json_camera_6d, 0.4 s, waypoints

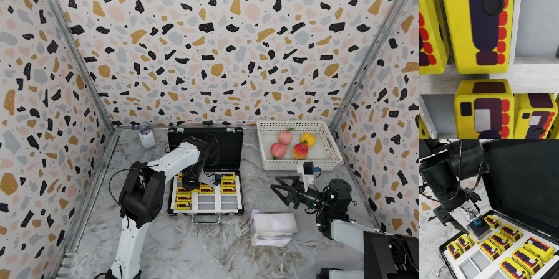R 229 149 792, -86 -34 38, 49 -31 82, 59. L -85 188 929, -23 63 74, 0 76 -65, 25. Camera 873, 0 -67 -74
{"right": {"position": [0.229, 0.149, 0.792], "rotation": [0.163, -0.888, -0.430, 0.488, -0.306, 0.817], "gripper": 0.059}, "left": {"position": [-0.085, 0.188, 0.929], "rotation": [0.974, 0.145, 0.175, 0.004, 0.759, -0.651], "gripper": 0.025}}

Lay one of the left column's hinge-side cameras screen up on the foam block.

{"right": {"position": [0.229, 0.149, 0.792], "rotation": [0.163, -0.888, -0.431, 0.488, -0.307, 0.817], "gripper": 0.060}, "left": {"position": [-0.045, 0.161, 0.868], "rotation": [0.989, -0.133, -0.068, 0.047, 0.710, -0.703], "gripper": 0.017}}
